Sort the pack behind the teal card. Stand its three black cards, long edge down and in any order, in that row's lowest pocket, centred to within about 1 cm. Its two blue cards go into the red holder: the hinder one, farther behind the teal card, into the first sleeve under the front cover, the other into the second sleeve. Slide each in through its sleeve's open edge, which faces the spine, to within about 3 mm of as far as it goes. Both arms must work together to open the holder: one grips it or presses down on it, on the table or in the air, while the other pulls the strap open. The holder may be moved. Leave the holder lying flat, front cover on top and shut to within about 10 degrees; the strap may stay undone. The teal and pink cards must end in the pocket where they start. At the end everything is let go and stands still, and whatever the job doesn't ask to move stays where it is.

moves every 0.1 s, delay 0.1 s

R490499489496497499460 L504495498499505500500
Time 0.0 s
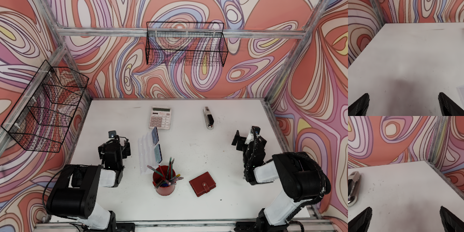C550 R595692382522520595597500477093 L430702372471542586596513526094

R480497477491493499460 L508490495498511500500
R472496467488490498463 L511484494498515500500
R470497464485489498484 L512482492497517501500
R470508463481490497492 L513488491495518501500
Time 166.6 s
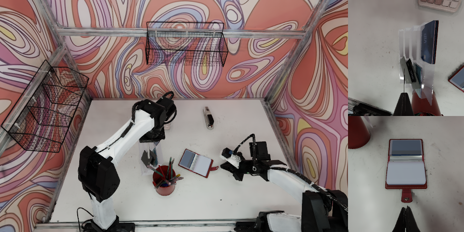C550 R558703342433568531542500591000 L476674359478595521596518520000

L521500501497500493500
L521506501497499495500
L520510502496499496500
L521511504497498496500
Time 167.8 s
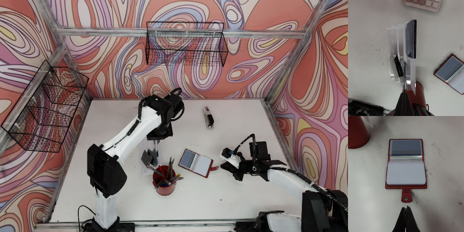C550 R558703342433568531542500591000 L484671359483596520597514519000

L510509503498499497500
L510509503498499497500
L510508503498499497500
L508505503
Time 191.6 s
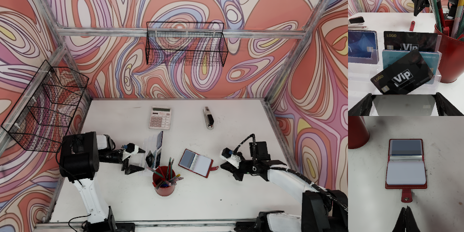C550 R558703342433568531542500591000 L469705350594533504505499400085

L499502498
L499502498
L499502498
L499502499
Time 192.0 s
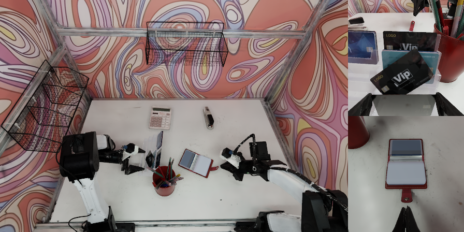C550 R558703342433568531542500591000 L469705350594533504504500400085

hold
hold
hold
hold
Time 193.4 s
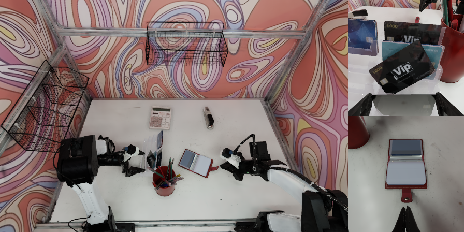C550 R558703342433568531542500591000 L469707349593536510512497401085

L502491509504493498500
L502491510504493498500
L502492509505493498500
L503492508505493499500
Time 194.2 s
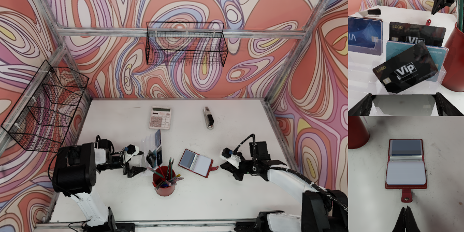C550 R558703342433568531542500591000 L469707350591536523527494404085

L503492509506494501500
L503493509506494501500
L502493510506494502500
L502493510506494502500
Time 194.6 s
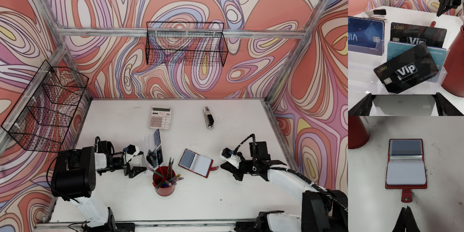C550 R558703342433568531542500591000 L470707351589535529533494406085

L502493510507493502500
L501493509507495502500
L501493509507497502500
L501493509506498502500
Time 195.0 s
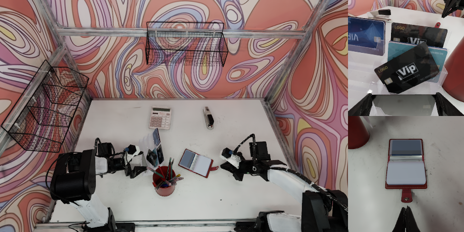C550 R558703342433568531542500591000 L470707351588535533537494407085

L501493507506499502500
L502493506506500502500
L501493505506500502500
L501494504506500501500
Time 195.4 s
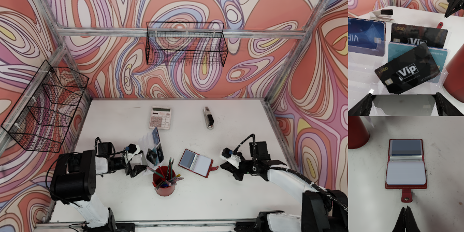C550 R558703342433568531542500591000 L470707353587536535539495408085

L500496502504500500500
L500498501
hold
hold
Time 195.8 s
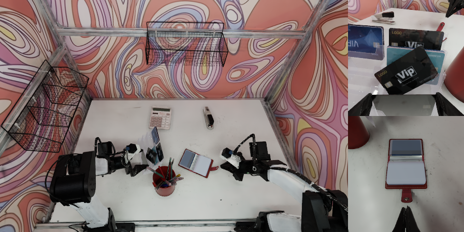C550 R558703342433568531542500591000 L470706353586535536539499408085

hold
hold
L500499499500503499500
L500499498500505499500
L501500497500507498500
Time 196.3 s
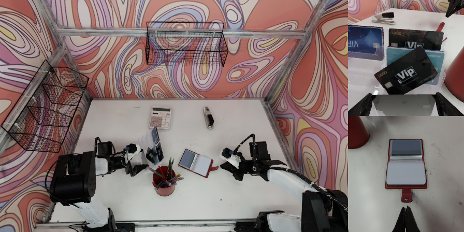C550 R558703342433568531542500591000 L470705354586535536539500408085

L501501496499508498500
L501503494498508497500
L500503493497508497500
L500503492497508496500
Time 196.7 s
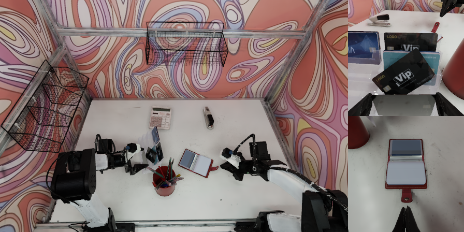C550 R558703342433568531542500591000 L470705354589534531532502405085

L500503492497508496500
L500503492496506496500
L500502493496504497500
L500502493496502497500
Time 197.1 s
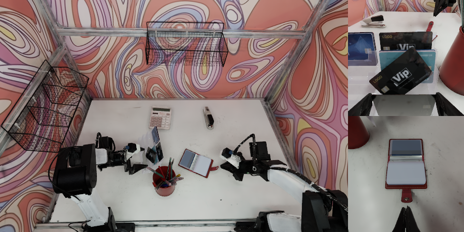C550 R558703342433568531542500591000 L470705353591534524525503403085

L500502494496501497500
L499502496496500496500
L499501498496500497500
L500500499498500498500
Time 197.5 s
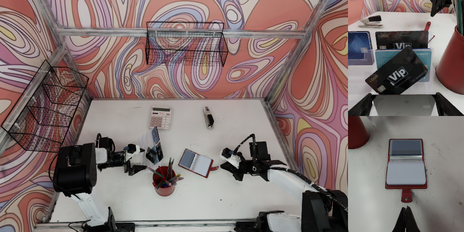C550 R558703342433568531542500591000 L470705352592533523524501403085

hold
hold
hold
hold
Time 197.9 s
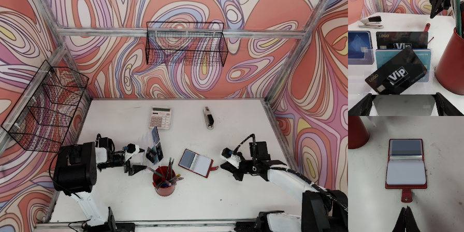C550 R558703342433568531542500591000 L470705352592532522524499403085

hold
L500502501
L500504501500500499500
L501505502
L501506503500500498500
L501503503
L501502502
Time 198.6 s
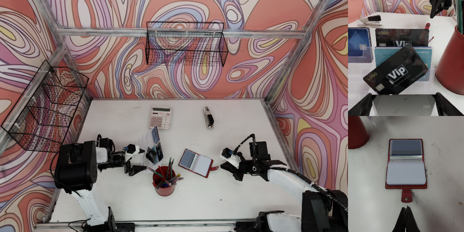C550 R558703342433568531542500591000 L470707352593531522524498403085

L500500502
hold
hold
hold
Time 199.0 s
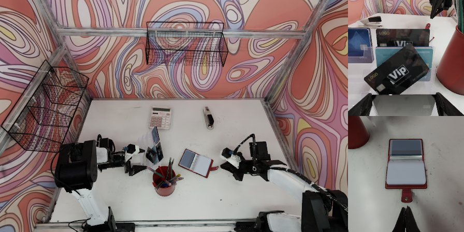C550 R558703342433568531542500591000 L471707352593530522524499403085

L500501501500500500514
L500500501500500500510
L500500500500500500507
hold
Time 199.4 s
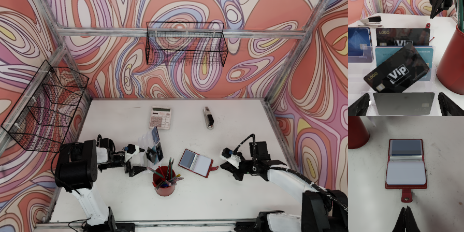C550 R558703342433568531542500591000 L471707352593530522524499403093

hold
hold
L498490501497499502500
L495481501495498503500
L497479503489496507500
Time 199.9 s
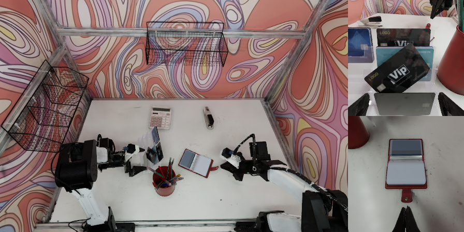C550 R558703342433568531542500591000 L470706353593530522524498403093

L499482504484494511500
L502490503478492514500
L504497503475491515500
L505500502474491516500
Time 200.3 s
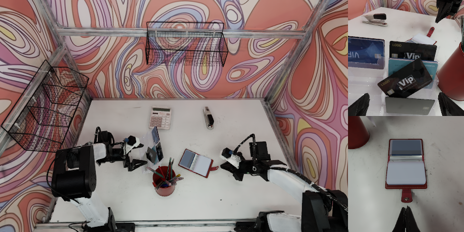C550 R558703342433568531542500591000 L470699356589539522529488405093

L504500503474490517500
L502498504475490517500
L502497504475490517500
L501497503475489517500
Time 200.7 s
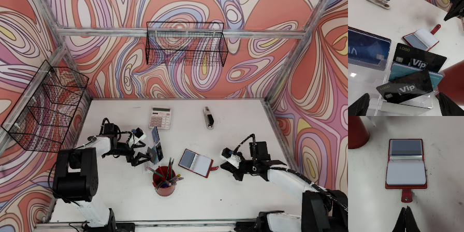C550 R558703342433568531542500591000 L473698358582554517538471412093

L501499501475489518500
L501502499474490518500
L500505498473490518500
L497508496478492514500
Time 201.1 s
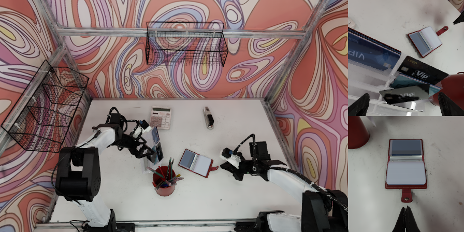C550 R558703342433568531542500591000 L476695361573567511549460423093

L495509492485494511500
L494508490491497508500
L495506493495499506500
L497504495497500505500
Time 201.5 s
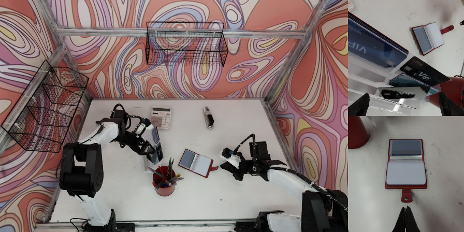C550 R558703342433568531542500591000 L475696361568573505556453432093

L497504497498500505500
L498503498499500504500
hold
hold
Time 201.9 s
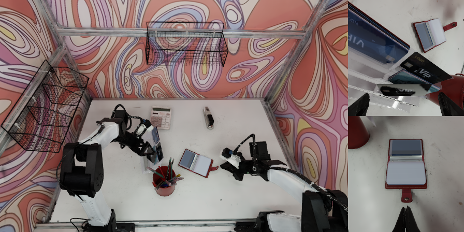C550 R558703342433568531542500591000 L475697360565576503558453433093

hold
hold
hold
hold
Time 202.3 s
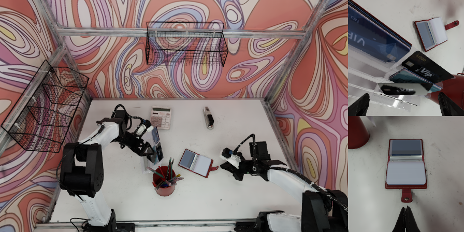C550 R558703342433568531542500591000 L474697360564577503558454433093

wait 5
L504501501501501499500
L506503501
L508504502
L507506502
L506509501
L505509500
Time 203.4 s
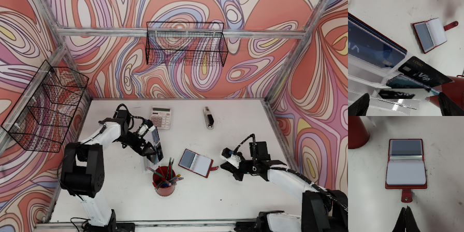C550 R558703342433568531542500591000 L477697360564576504557455431093

L504510499
L502511497
L501511496
L501511496
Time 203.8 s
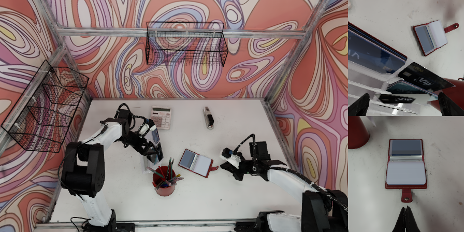C550 R558703342433568531542500591000 L478697361565576505557456431093

L501510496
L501510495
L500510495
L500510495
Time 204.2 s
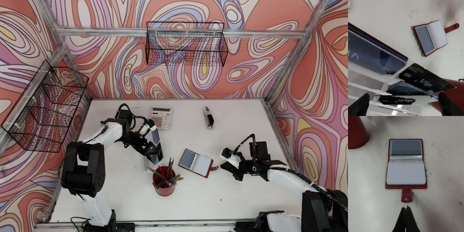C550 R558703342433568531542500591000 L478698361565576505557456431093

L500508496
L501504498
hold
hold
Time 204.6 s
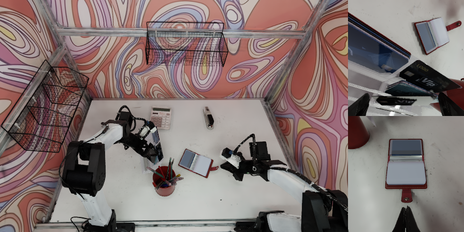C550 R558703342433568531542500591000 L478700360565576503558454432093

hold
hold
L500499499500500499488
L500499500500500499488
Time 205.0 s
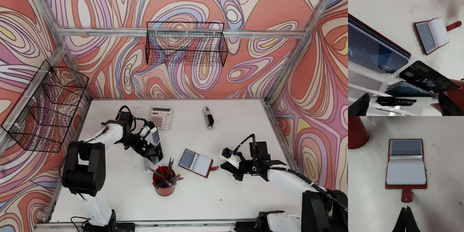C550 R558703342433568531542500591000 L478700360565576503558454432091

L500499500500500499493
hold
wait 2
L500499500500500499507
hold
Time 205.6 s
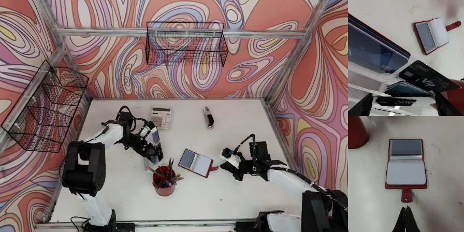C550 R558703342433568531542500591000 L478700360565576503557454432085

hold
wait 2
L500498501
L501495502500500498500
L501493503
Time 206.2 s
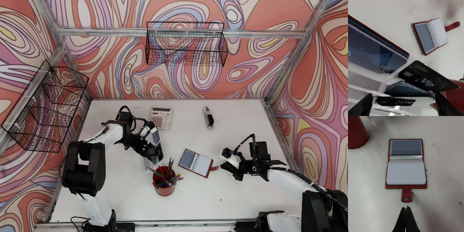C550 R558703342433568531542500591000 L478700360565575503557454432085

L502491504500499497500
L501490504502500496500
L501487505503501495500
L501486504506503495500
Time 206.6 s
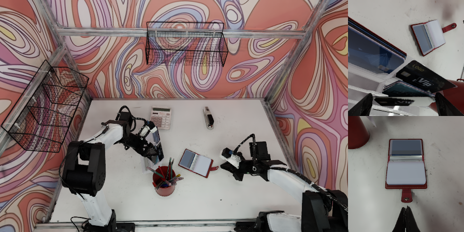C550 R558703342433568531542500591000 L479699360567574503556452432085

L500486502509505495500
L500486501512506495500
L500486499513507495500
L499485499514507495500
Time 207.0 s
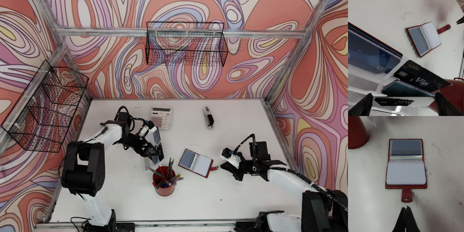C550 R558703342433568531542500591000 L480698360571570503551452429085

L499484499515508496500
L499484499515508496500
L499484499516508496500
L498485499516507496500
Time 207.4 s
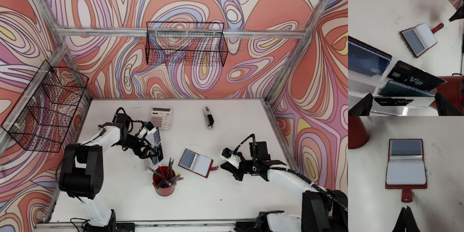C550 R558703342433568531542500591000 L480696358575566505543457421085

L498485498516507496500
L497486499516507498500
L496486499516507499500
L495487500517506500500
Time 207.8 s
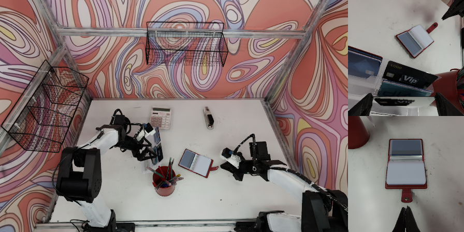C550 R558703342433568531542500591000 L480694357577563507536464414085

L495487499517506500500
L495488499517505501500
L495487500517505501500
L493489500517505501500
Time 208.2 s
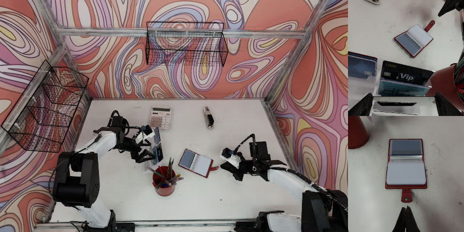C550 R558703342433568531542500591000 L479693355578562510531475408085

L492490500517505501500
L490495499517505501500
L489497497517506501500
L491497500514504501500
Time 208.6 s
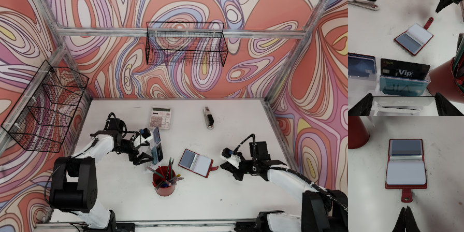C550 R558703342433568531542500591000 L477692354578561513527486405085

L492498501512504501500
L494498502510503501500
L493499501509502501500
L494501502507501500500
